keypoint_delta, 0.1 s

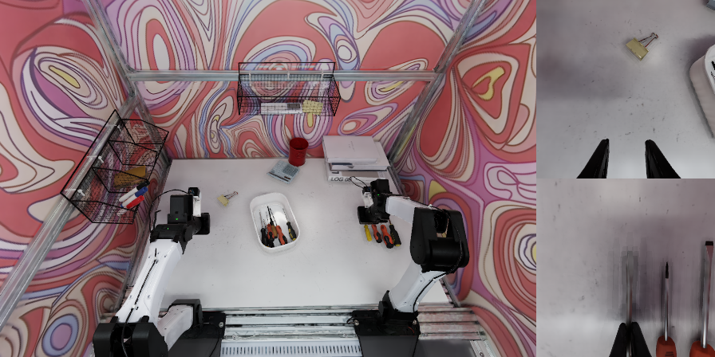R 398 873 505, 2 96 29, 100 -2 -2, 4. L -233 733 422, 1 78 63, 100 -1 0, 30. Camera 898, 0 77 64, 100 0 0

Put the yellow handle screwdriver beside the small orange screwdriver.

R502503503501498504492499504 L500500500496500500505500500
